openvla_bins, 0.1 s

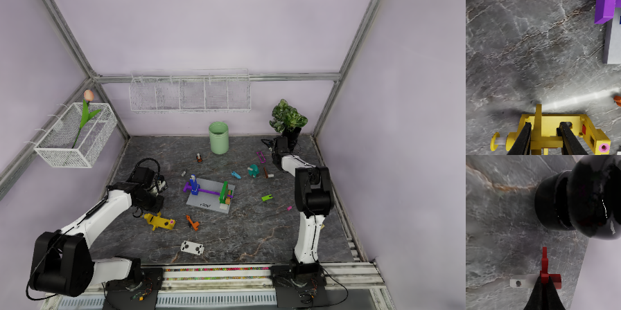R 278 25 1032, 38 1 92, 68 -67 -28, 6. L -323 220 852, 5 43 90, 97 19 -15, 27. Camera 878, 0 -63 -77

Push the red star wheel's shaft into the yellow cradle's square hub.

128 128 128 129 128 128 0 128 128 128 128 128 128 1
